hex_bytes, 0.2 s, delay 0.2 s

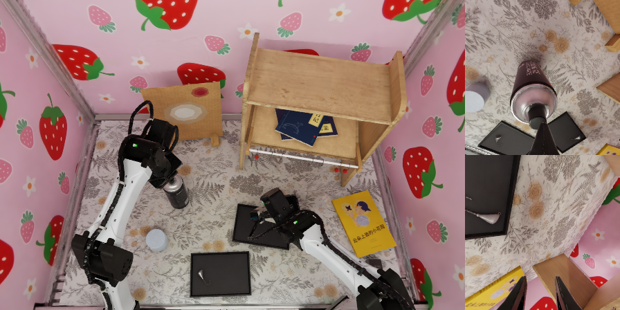R 183 955 334, 21 76 61, -22 -57 79, 33. L -192 867 394, 6 98 19, 68 -18 71, 0. Camera 1085, 0 88 47, 100 0 0

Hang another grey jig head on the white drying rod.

8417D98568ED8B668CAAF800800800800800800FFF
